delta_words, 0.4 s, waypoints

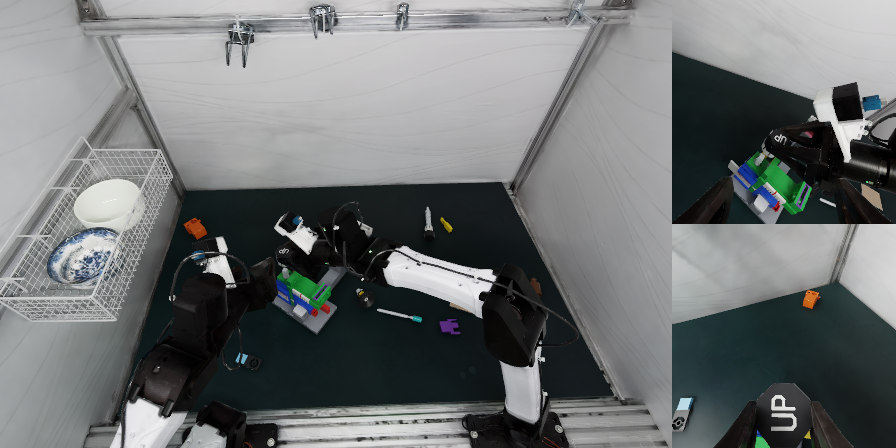R -117 662 469, -83 45 33, 36 -2 93, 36. L -162 571 368, 19 33 92, 90 -43 -3, 75. Camera 875, 0 77 64, 100 1 0

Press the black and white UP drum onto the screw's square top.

R left 5 down 16 near 1 tipnear 1 tipright 2 close 12 L left 12 down 5 near 6 tipnear 2 ccw 2 tipleft 7 close 1
